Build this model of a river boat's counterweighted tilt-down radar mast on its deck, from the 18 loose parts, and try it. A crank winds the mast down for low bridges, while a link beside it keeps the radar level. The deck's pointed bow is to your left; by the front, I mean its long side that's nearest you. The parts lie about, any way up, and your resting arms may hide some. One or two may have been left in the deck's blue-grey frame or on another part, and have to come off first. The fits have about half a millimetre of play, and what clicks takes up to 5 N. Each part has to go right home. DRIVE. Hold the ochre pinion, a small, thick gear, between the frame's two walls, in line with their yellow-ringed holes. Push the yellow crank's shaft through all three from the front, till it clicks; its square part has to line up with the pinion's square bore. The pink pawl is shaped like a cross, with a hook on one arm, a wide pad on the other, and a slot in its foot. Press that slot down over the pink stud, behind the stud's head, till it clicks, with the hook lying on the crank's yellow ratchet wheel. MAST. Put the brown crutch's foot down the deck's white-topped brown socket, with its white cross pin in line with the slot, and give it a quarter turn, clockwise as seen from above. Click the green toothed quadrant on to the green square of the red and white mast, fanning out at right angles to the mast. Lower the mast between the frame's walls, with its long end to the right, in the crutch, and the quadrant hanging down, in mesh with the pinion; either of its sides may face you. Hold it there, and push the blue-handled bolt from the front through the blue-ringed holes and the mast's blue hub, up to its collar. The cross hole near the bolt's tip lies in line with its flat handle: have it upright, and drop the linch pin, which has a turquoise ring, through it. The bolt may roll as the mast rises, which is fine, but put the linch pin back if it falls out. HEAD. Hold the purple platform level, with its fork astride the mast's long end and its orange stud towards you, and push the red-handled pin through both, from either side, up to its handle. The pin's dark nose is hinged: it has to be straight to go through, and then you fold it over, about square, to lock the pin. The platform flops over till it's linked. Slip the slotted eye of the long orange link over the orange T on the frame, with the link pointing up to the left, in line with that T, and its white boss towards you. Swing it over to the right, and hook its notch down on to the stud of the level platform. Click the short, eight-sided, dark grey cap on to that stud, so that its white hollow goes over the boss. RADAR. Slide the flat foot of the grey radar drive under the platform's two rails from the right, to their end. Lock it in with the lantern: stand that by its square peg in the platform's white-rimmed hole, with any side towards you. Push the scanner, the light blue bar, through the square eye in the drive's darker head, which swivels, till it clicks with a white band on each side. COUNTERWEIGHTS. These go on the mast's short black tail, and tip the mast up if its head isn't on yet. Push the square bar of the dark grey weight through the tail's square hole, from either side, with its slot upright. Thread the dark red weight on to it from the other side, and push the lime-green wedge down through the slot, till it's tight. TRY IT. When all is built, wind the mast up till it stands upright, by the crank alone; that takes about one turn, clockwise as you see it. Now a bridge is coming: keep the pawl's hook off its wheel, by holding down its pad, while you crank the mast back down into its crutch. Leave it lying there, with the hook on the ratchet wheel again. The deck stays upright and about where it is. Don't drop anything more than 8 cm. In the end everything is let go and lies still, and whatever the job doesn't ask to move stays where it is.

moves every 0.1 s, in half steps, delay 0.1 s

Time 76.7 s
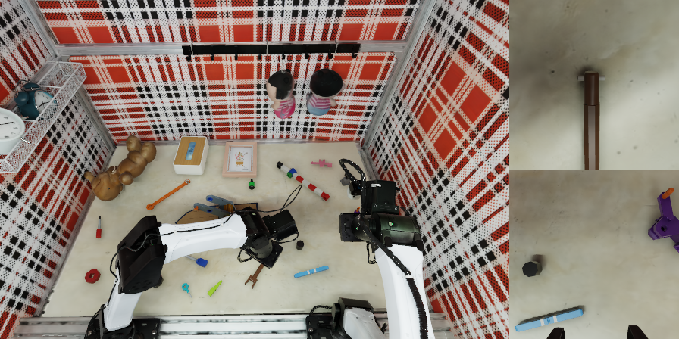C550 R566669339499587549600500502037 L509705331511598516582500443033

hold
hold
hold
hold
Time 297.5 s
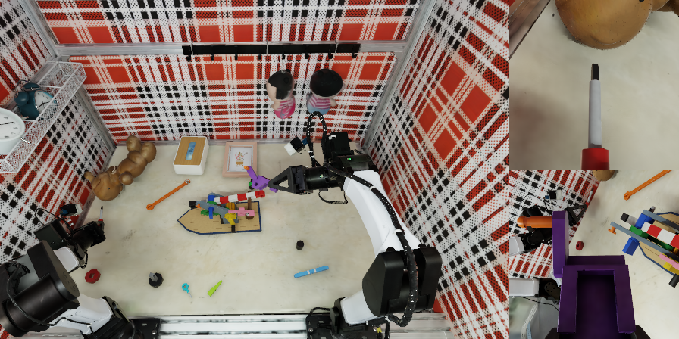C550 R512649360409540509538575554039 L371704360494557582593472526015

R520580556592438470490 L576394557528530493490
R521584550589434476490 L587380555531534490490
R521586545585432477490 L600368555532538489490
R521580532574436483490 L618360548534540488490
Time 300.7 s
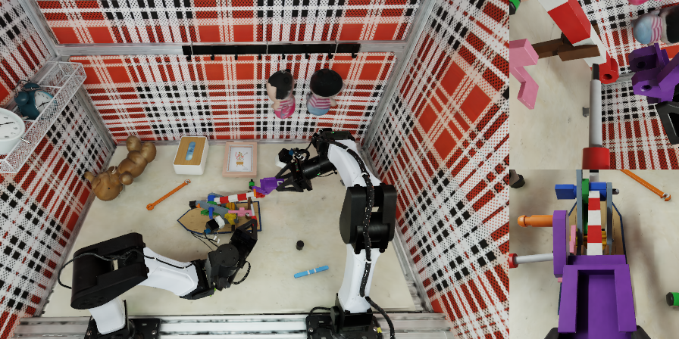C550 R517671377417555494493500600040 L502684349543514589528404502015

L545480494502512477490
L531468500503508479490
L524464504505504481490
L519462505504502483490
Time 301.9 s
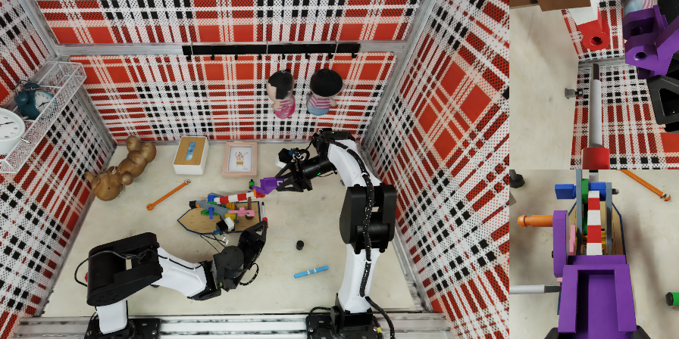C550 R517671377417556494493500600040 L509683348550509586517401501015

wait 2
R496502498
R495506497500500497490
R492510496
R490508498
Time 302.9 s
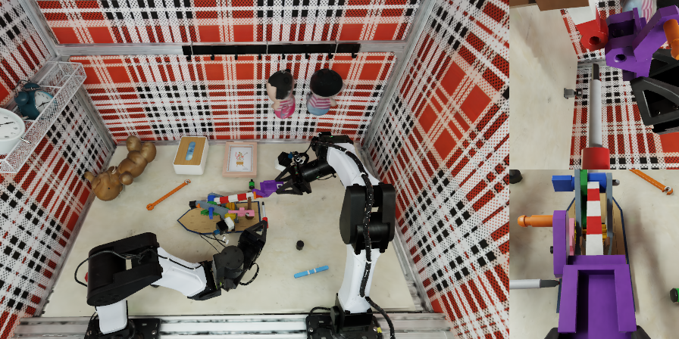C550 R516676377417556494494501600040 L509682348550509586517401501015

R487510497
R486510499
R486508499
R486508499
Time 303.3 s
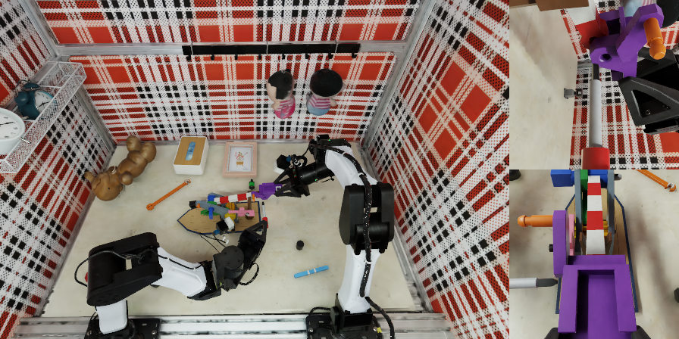C550 R515679376417556494494501600040 L509682348550509586517401501015

R487506500
R489504499
R490500500
R492498499
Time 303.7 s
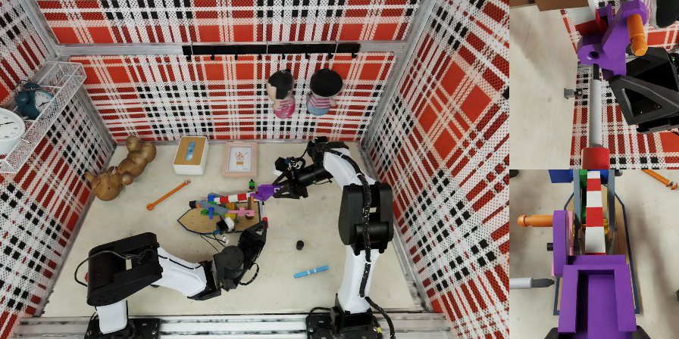C550 R515680376417556494494501600040 L509682348550509586517401501015

R492496499
R492496496
R492496496
R492496496
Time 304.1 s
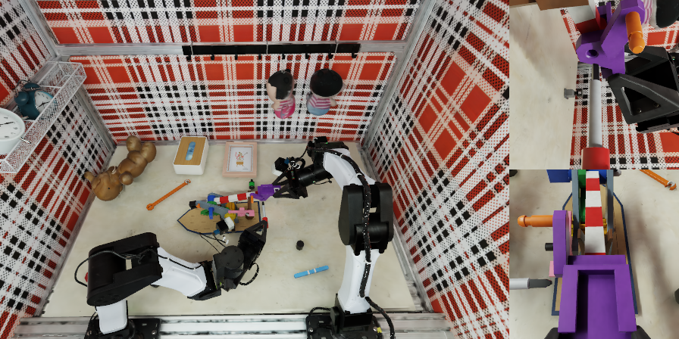C550 R514680377417556495494500600040 L509682348550509586517401501015

R495496497
R496496498
hold
hold
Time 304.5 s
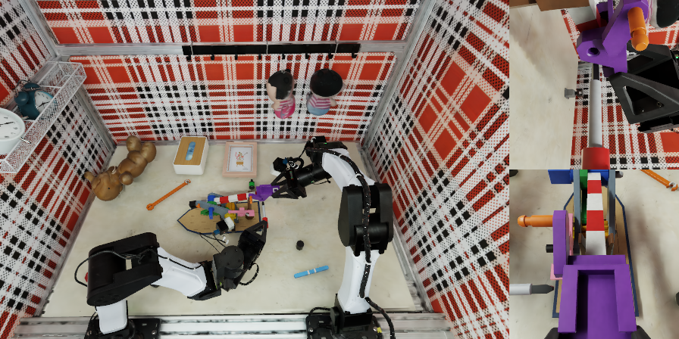C550 R514680376418557495493500600040 L509683348550509586517402501015

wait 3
L498500504
L495500509500502500490
L493500511
L492500515500504500490
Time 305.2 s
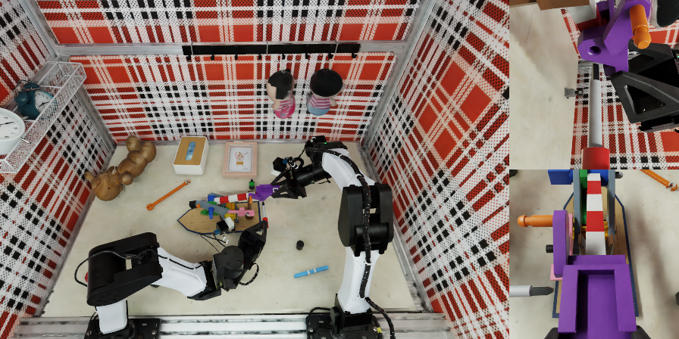C550 R513680376418557495493500600040 L509683348550509586517402501015

L488500517
L492502512
L492500506
L494500502
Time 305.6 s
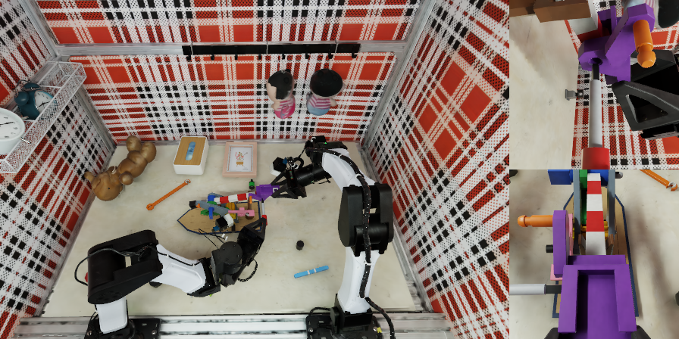C550 R513680376418557495493500600040 L509683350551510585518402501015

L494500502
L493500501
L491500502
L491500502
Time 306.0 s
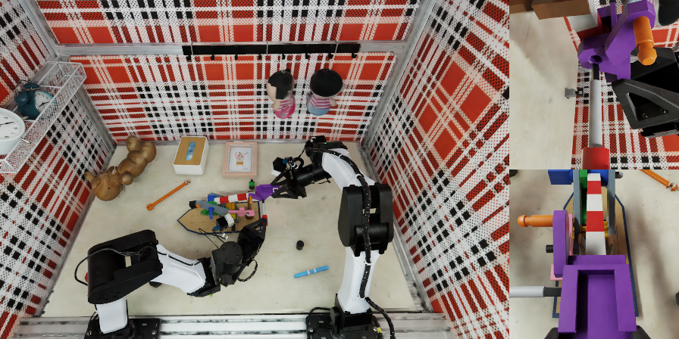C550 R513680376418557495493500600040 L509683350552510585518402501015

L494498502
L497494500
L500492500
L500492500
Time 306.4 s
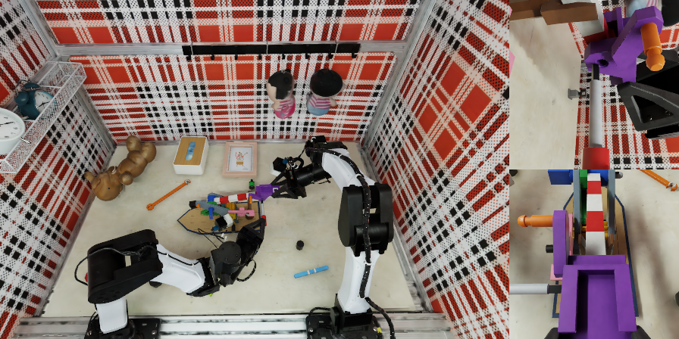C550 R513680376418557495493500600040 L508684350551510585518402501015

L500494500
L500496500
L500496500
hold
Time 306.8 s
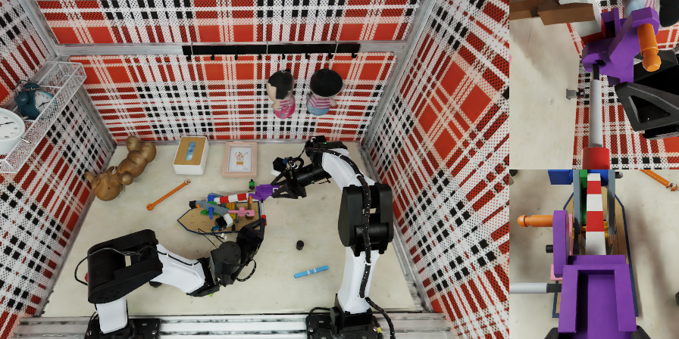C550 R513680376418557495493500600040 L508683350551510585518402501015

hold
hold
L499498498500502500490
L500498497
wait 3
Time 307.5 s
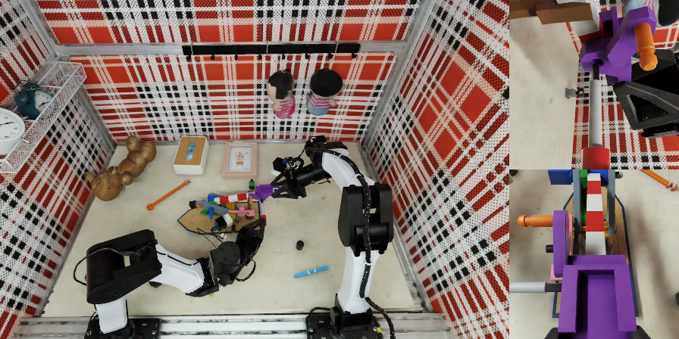C550 R513680376418557495493500600040 L508683350552510585518402500015

hold
L500500500
L501500502
L500500503
L501500504
L499500506
L501500504
L501498504
L501498504
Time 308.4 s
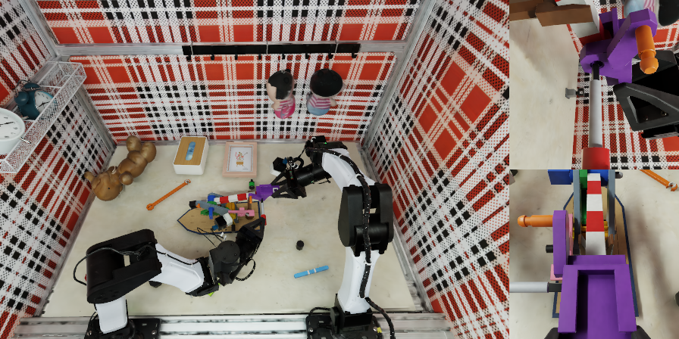C550 R513680376418557495493500600040 L508683350552510585518402500015

L502498506
L502498506
L502498506
L504498505
L504498505
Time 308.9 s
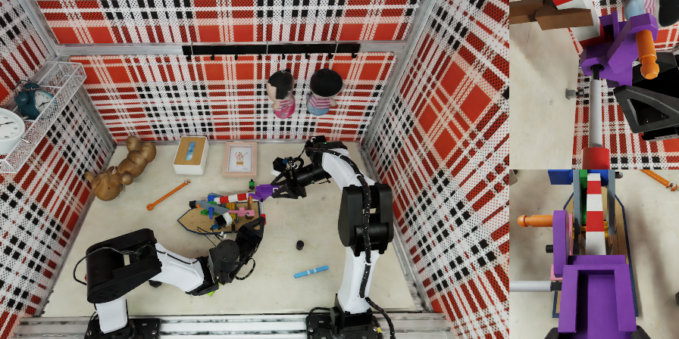C550 R513680376418557495493500600040 L508683351552510585518402500015

L504498505
L504498505
L504498505
L504498505
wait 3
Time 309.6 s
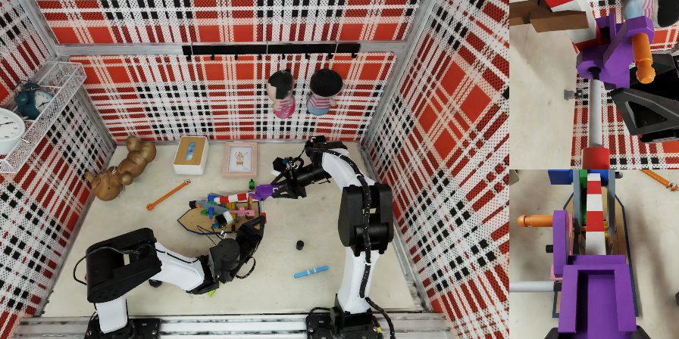C550 R513680376418557495493500600040 L508682352552509585517402500015

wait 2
L501502502
L500502503
L499502506
L501502507
L501502507
L500502510
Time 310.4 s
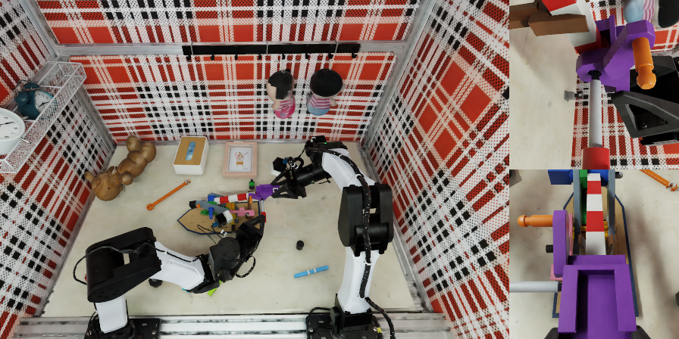C550 R513680376418557495493500600040 L508682352552510585518402500015

L500502510
L500502510
L500504510
L500502510
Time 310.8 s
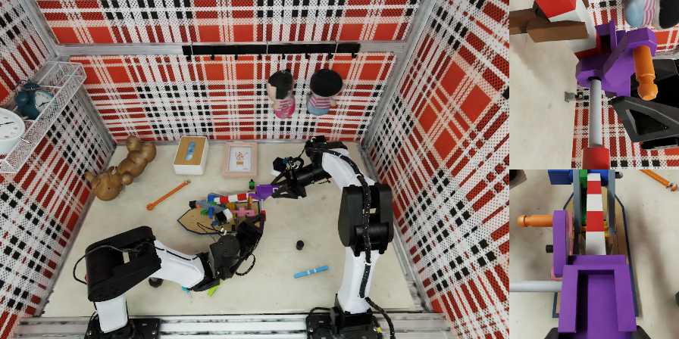C550 R513680376418557495493500600040 L508682354552510585518402501015

L500502510
L500504510
L500504510
L500502513
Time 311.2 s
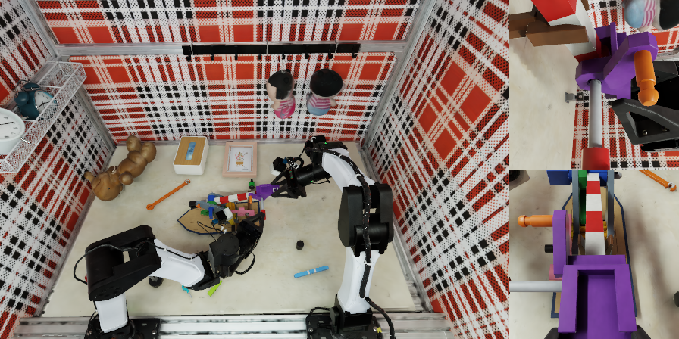C550 R513680377418557495493499600040 L508682355552510585518402501015

L500502513
R502500496 L500502516
R502500496 L500502516
R501500494 L500500500
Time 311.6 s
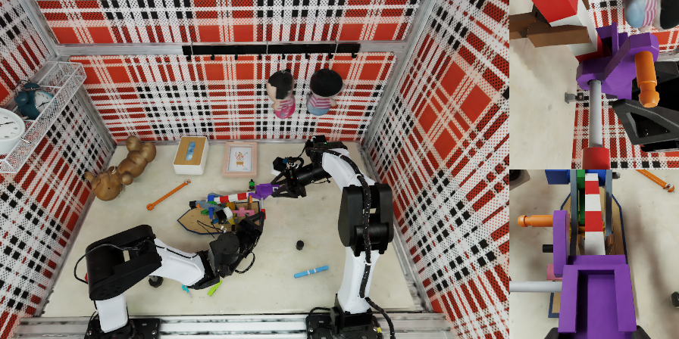C550 R513680377418557496493498600040 L508683355553510584518402501015

R501500494
R501500494
R501500494
R501500494
R501500494 L500500497
R501498494
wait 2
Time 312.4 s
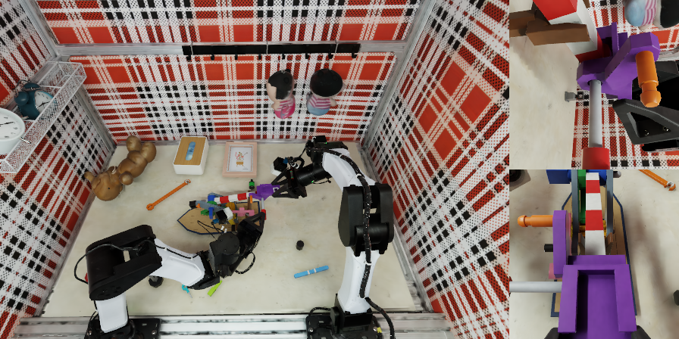C550 R514680377418557495494499600040 L508683355553510584518402501015

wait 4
L497500505
L495500509
L496500511
L496500514
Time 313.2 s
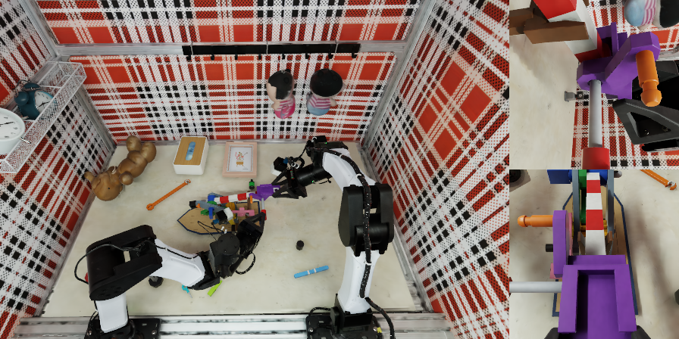C550 R514680376418557495494500600040 L508683354553510584518402501015

L496500517
L497500518
L495500519
R500500510 L500502513
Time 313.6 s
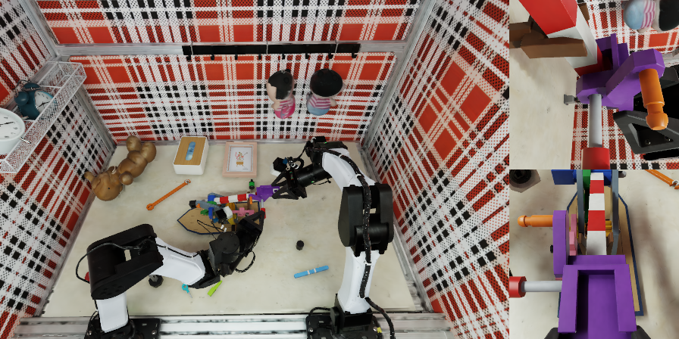C550 R514680375418557494494502600040 L508682356552510585517402500015

R499500508 L499502511
R499500508 L500502513
R501500507 L500502513
R501500507 L500502513
